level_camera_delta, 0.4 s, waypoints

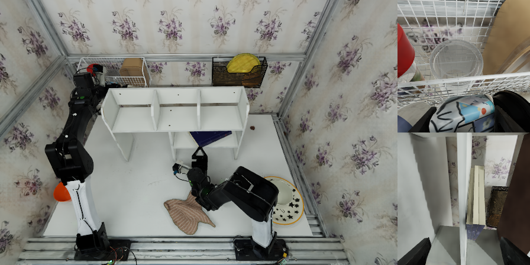R 5 738 496, 4 10 99, -1 -100 10, 80. L -424 569 785, 15 34 93, 99 -5 -14, 63. Camera 864, 0 76 65, 100 0 0

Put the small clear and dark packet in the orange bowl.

R500500500500500500499 L482463469501505504499
